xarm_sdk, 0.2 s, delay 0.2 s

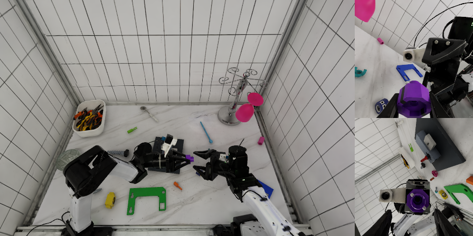R 252 -142 175, 48 81 -33, -58 1 -81, 61. L 264 -100 155, 3 -100 -2, -80 -3 59, 37. Camera -126 -65 893, 65 0 -76, 0 -100 -1
right.set_servo_cartesian([251.8, -141.5, 175.2, -112.1, 28.4, -41.8])
right.set_gripper_position(556)
left.set_servo_cartesian([264.2, -100.0, 155.1, 91.6, -53.6, 0.3])
left.set_gripper_position(333)

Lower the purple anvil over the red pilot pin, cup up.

right.set_servo_cartesian([239.7, -152.6, 177.4, -113.0, 28.5, -41.1])
right.set_gripper_position(565)
left.set_servo_cartesian([265.4, -100.0, 157.0, 91.1, -54.1, 1.1])
left.set_gripper_position(0)
